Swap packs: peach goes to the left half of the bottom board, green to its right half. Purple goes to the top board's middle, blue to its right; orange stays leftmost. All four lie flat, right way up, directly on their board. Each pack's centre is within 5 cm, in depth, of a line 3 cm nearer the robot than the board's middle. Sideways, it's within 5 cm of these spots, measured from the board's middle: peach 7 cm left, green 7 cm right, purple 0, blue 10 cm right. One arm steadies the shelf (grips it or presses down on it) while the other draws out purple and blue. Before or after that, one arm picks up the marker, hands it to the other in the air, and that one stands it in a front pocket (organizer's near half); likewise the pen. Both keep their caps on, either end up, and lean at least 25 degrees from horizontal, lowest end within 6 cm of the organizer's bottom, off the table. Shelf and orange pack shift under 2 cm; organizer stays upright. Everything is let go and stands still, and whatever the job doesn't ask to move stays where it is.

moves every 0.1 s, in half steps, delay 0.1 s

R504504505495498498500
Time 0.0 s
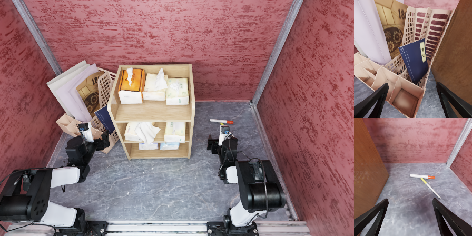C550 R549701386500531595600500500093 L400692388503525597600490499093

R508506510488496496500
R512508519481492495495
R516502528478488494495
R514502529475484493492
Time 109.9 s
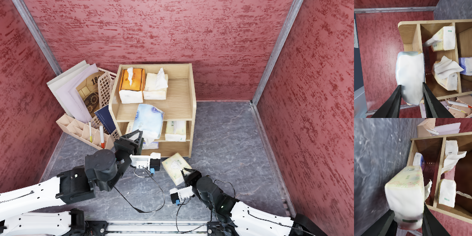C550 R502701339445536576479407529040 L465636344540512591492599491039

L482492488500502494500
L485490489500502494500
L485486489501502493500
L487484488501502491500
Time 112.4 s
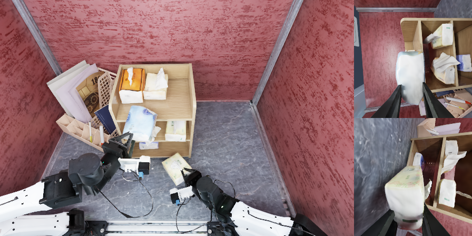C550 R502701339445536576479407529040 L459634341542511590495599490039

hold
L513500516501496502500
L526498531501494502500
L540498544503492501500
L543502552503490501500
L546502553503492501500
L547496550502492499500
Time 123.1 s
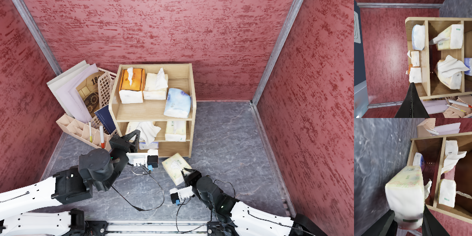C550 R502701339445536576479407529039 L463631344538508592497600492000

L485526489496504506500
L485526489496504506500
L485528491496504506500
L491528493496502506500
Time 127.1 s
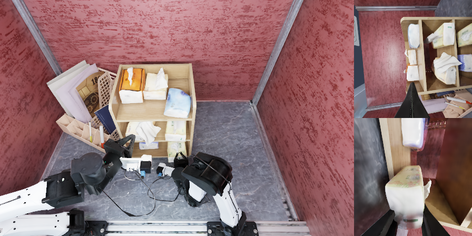C550 R499713368489521597497402520039 L460634341541511591494599491000

R500508494
R501508493
R501508493498500496537
R501510493498500496537
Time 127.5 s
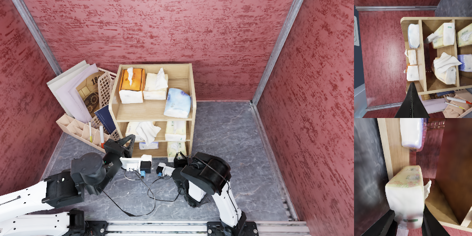C550 R499713368488520597498402519047 L460634341541511591494599491000

R504512494498500494521
R507512495498500494500
R507510497498502494500
R507508497
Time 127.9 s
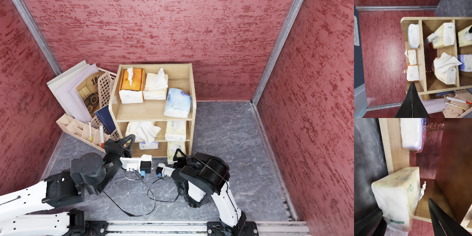C550 R498713368488519597498402519075 L460634341541511591495599491000

R507508475
R508508456
R507504439
R506498437
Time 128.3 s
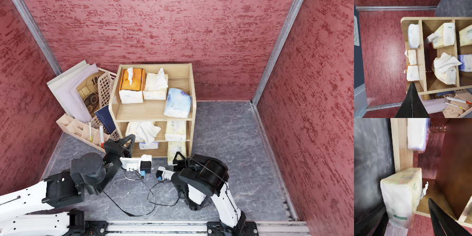C550 R498715363487521597494402520075 L460634341541511591495599491000

R509490444500506506500
R512484450501508508500
R514486471501508508500
R514494488500508504500
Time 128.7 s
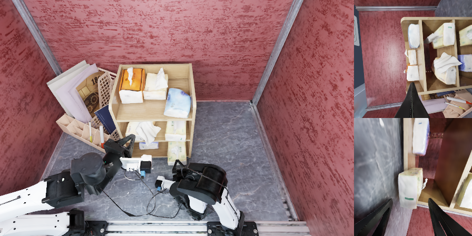C550 R497714353485521597494402520075 L460634341541511591495599491000

R503510501499508503494
R488520503498506501494
R486520502498504501488
R492514501498504501488
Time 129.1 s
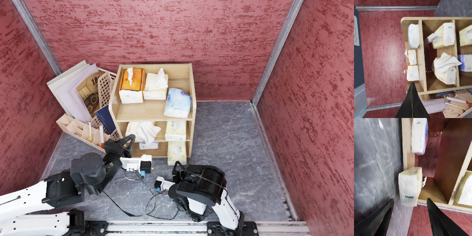C550 R496715352487520597495402519068 L460634341541511591495599491000

R503506501498504501488
R503504501498504501488
R503504501498502501488
R503506501498502501488
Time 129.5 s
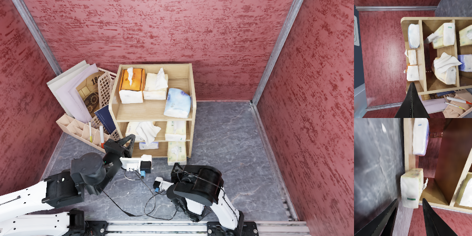C550 R496716352488520597496402519049 L460634341541511591495599491000

R503504501498502501488
R501504502499502498488
R501504502499502498488
R500502500500500500488
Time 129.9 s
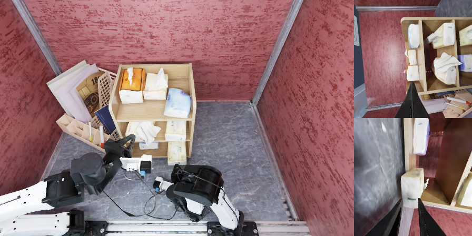C550 R496716352488520597496402520031 L460634341541511591495599491000

R502502499500500500488
R502502499500500500488
R502502499500500500489
R502500499500500500491
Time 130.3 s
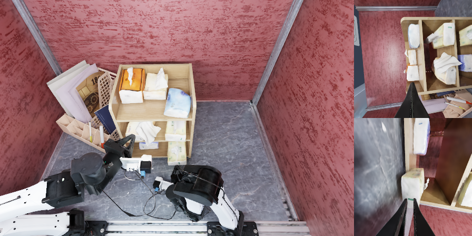C550 R496716353489520597496402520013 L460634341541511591495599491000

R502500499500500500493
R502498499500500500495
hold
hold
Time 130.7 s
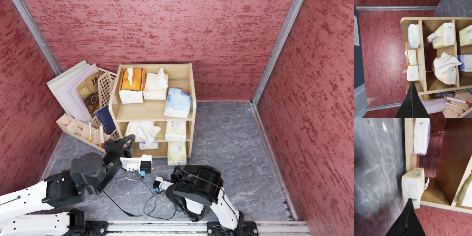C550 R496717352489520597496402520000 L460634341541511591495599491000

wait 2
R499498520
R499498539
R495498556
R488498565
R481500564500492500500
R479500565500490500500
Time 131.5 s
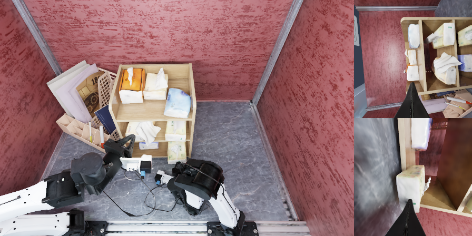C550 R498717361493520598497402520000 L460634341541511591495599491000

R478500563499488498500
R479502565499488498500
R479504560498488496500
R481508560498490494500
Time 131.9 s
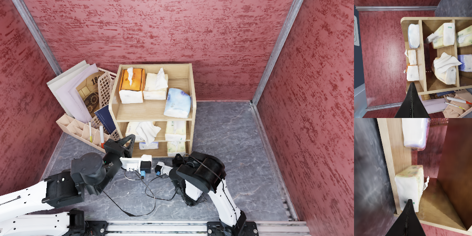C550 R497716371492519598500402519000 L460634341541511591495599491000

R483510537497490493500
R484512519497490493500
R485512506498490494500
R487512505498492494500
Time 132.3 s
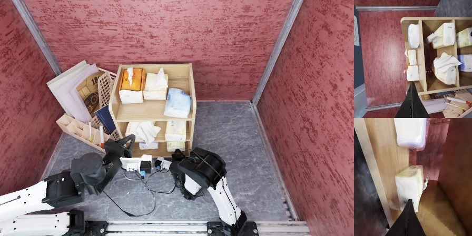C550 R497716376491519598499402519000 L460634341541511591495599491000

R493498477498494496500
R499482451498494496500
R505478450
R504462442
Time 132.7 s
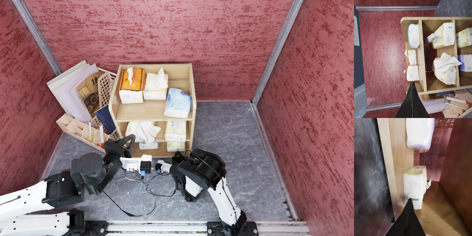C550 R497717372489522597495403522000 L460634341541511591495599491000

R508458447504502505500
R513464443
R514470451
R513474464502506504500
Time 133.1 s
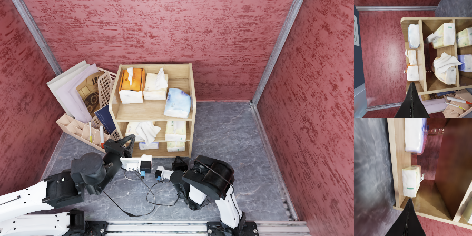C550 R497712363486521597495402521000 L460634341541511591495599491000

R514482471501506502500
R513486473
R512488476
R511486478
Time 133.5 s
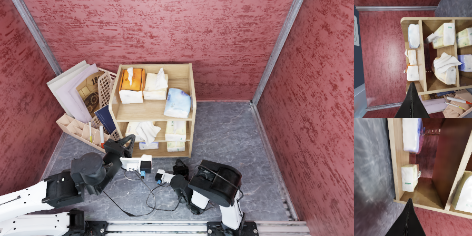C550 R498709358487521597495402520000 L460634341541511591495599491000

R509486481
R510488483
R510488483
R509492485
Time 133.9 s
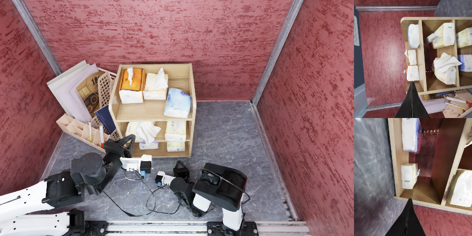C550 R499708355487521597495402520000 L460634341541511591495599491000

R507492491
R507494495
R506496498
R505494496
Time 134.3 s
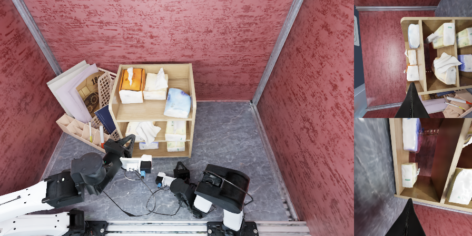C550 R499707354488521597495402520000 L460634341541511591495599491000

R503494497
R503494497
R502496499
hold
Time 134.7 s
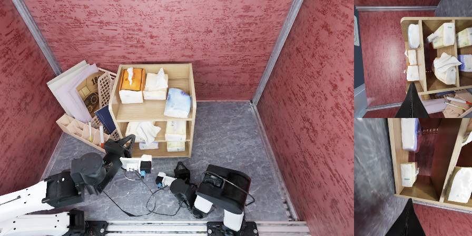C550 R499707354488520597496402520000 L460634341541511591495599491000

hold
hold
R505490487500494500500 L488528498498498501500
R511480474498486501500 L479556496
R508480477498486501500 L479552496
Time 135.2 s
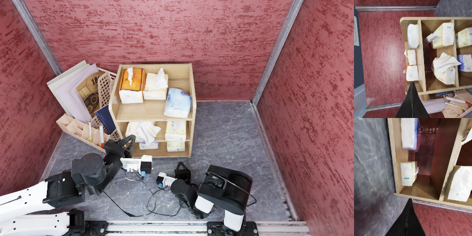C550 R501705352488520597496402520000 L459639341541512591493599490000

R502482478497484499500 L474548495
R496492476495482493500 L474544495501498491500
R502494469494478490500 L468562496499496492500
R497498477496482491500 L478542498500498494500
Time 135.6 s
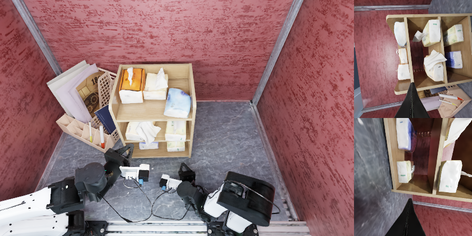C550 R503701349482519597499402519000 L456649340540514591491599489000

R497500482495484489500 L483540501500496494500
R495502483495484487500 L486546502501496491500
R498492479495482489500 L484568502499496492500
R496496484497486493500 L486546503500496494500
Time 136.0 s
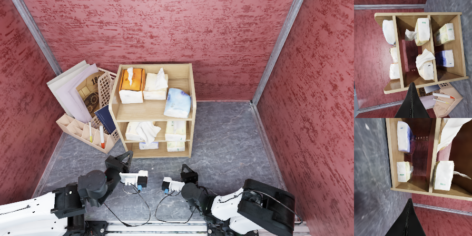C550 R504697346477519595498402519000 L454660339540515590490599488000

R497502486495486489500 L490540506499494492500
R497504486494486485500 L493540509500494489500
R497492486497486488500 L491562510499494492500
R495472489499488492500 L493574514498492494500
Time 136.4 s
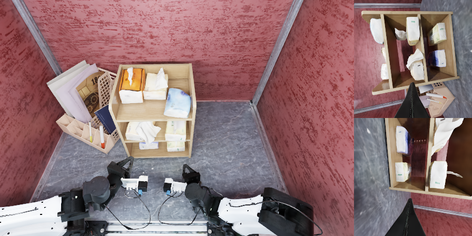C550 R505694344474519595498402519000 L452670339539517591490599486000

R494466492500488489500 L498570516499492492500
R491444495500488489500 L501556519500492489500
R487424499503488492500 L502540521503490486500
R487444501501490491500 L501510517504492483500
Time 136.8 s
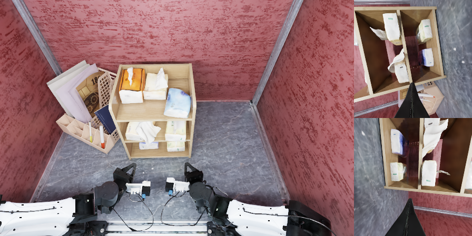C550 R506684343470516594499401517000 L452688341535522591485597482000

R489448500502492488500 L503498518506492482500
R492442501501492487500 L501498519506492482500
R493426503502492490500 L500510522504492490500
R488410507505492496507 L498516520503492492500
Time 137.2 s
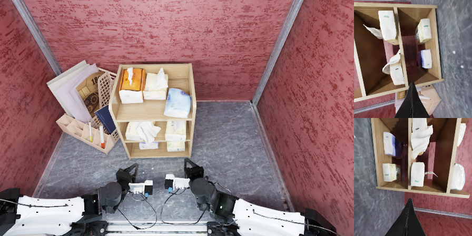C550 R505675343468516594496401515000 L453691343534520592488598483000

R486408508507492495507 L500510522504492490500
R482408508507492495506 L503510523504492490500
R461422516506492493516 L501510523504490490500
R443432524504492494516 L502510525504490490500
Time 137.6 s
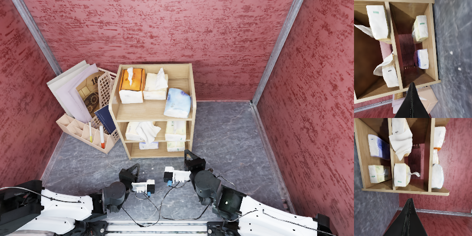C550 R505661344468511594499401511007 L454696345532520593489598482000

R432442530504492494508 L502508525504490490500
R424448531506494498520 L503508527504490490500
R426448531508494503520 L505504528506490489500
R432450528509496507511 L505500528506490489500
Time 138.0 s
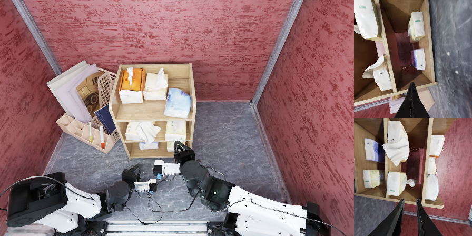C550 R495657348467515593492401513032 L454701348529521593489598482000

R441448524510496509500 L509492527508490488500
R453450517510496509500 L507484523508492488500
R459452515508496510512 L505486522506492489500
R464458513508496510512 L501490519505492491500
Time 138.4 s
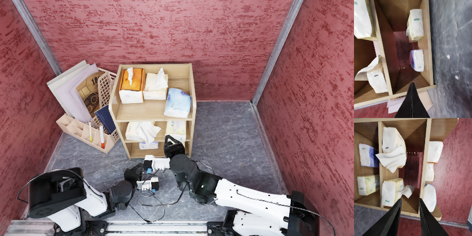C550 R488655352467514593492401512041 L455703350527519594491598482000

R466460512508496508506 L501496519504492494500
R468464511508496508500 L501498517505492496500
R470464510507496506500 L499496518505492496500
R470464510507496506500 L499496518505492496500
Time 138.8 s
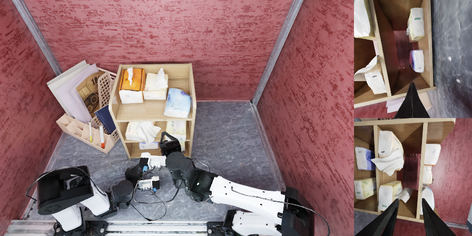C550 R484653353467513593493401511049 L456704351526518595493598483000

R468466511507496506500 L499494518503492497500
R472468510507496506500 L501494517503492497500
R476470505507496506500 L497494514503494497500
R482470503507496506500 L496496512502494499500
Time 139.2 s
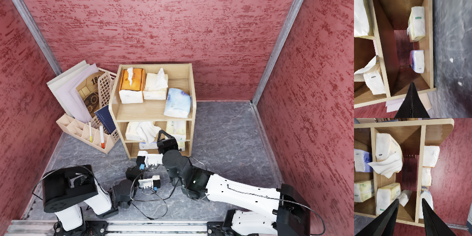C550 R482652355466512593493401511049 L456704352525517595494598484000

R484470502507496506500 L496496510
R484470504507496506500 L496496510
R484472504507496506500 L496496510
R486476503506496504500 L497498508
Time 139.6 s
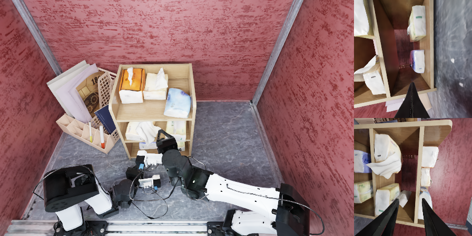C550 R481651355466511593494401509049 L456704353525517595495599484000

R489486500 L498498505
R494494500
hold
hold
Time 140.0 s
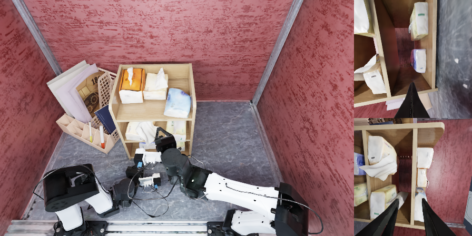C550 R480648355465508593496400507049 L456703353523516596496599484000

hold
hold
hold
hold
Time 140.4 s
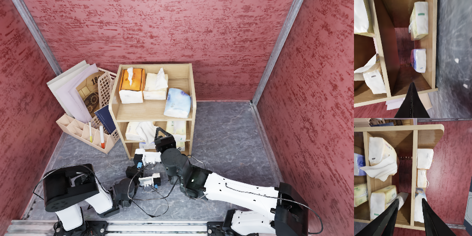C550 R480648355465508593495400507049 L456704354523516596496599484000

hold
hold
hold
R495502519 L506504526502502499500
R486502540 L511506552504502498500
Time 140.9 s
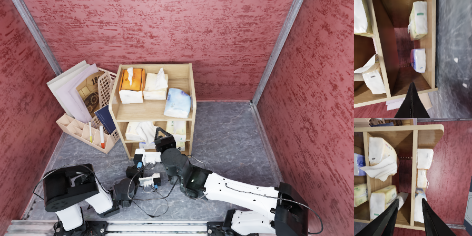C550 R480648355464508593495400507049 L456704354523517596494599484000

R480500556 L520506574507506495500
R479498560 L528498579508510494500
R481494543 L533490560510514492500
R478492546 L530486557510514492500
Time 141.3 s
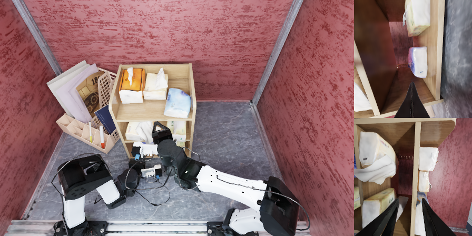C550 R477650364466510594494401508049 L456707366519516597494599485000

R476494551 L526490558508514494500
R477494559 L520492565508512494500
R478496557 L518494564507512495500
R484496535501498502495 L517494558507512495500
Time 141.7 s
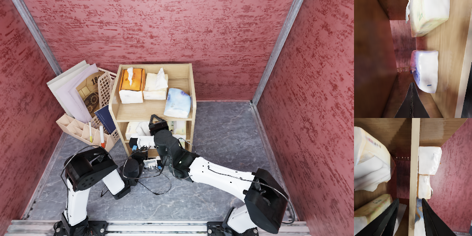C550 R473649373466510593495400508049 L457707378521513597495599488000

R490494517501498502495 L518496553505512496500
R497496503501498502492 L516498554506512498500
R499498503501498502492 L514502555504510498500
R501500502501500502492 L513506553503510501500
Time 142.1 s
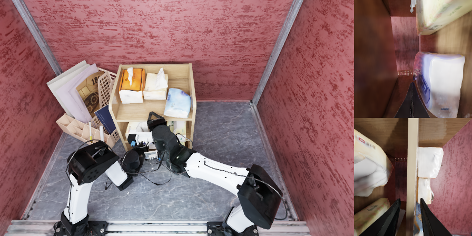C550 R472649376465510593495400508041 L458706388522509597498600491000

R502500504501500502492 L514508549501510502500
R503500503501500502492 L514510529499510503500
R503502501500500500492 L513510512498508501500
R501504502500500500492 L514512498498508501500
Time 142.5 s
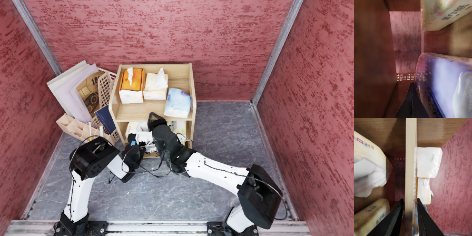C550 R472648376464509593496400508029 L458706396523507597498600493000

R500504500500500500492 L513518495493508503500
R500504500499500498492 L511524495488506503500
R500506500499500498492 L511528495484506504500
R500506500499500498492 L509532496482506503500
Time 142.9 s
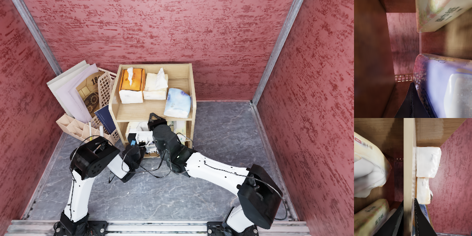C550 R472648376464508593496400507017 L458707397524509597496600491000

R500506500499500498493 L508530494484506502500
R502504499499500498494 L508534492482506503500
R502504499499500498495 L508538492479506502500
R501504497499500498495 L507542491477506503500
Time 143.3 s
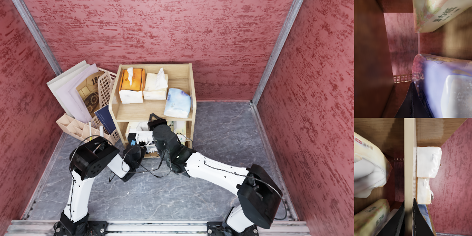C550 R472648376464508593497400508014 L458708397524512596495599489000

R501504497499500498506 L507546491476506504500
R502504499 L506552489474506504500
R502504499 L506552489474506504500
R502504499 L504552488476506505500
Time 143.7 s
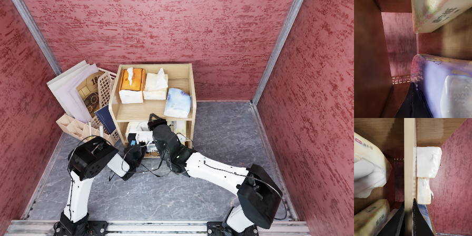C550 R472648376464508593497400508014 L459709398524515596496599486000

R502504499 L503550486476506505500
R502504499 L503550486478506505500
L503550486478506505500
L502548484481506506500
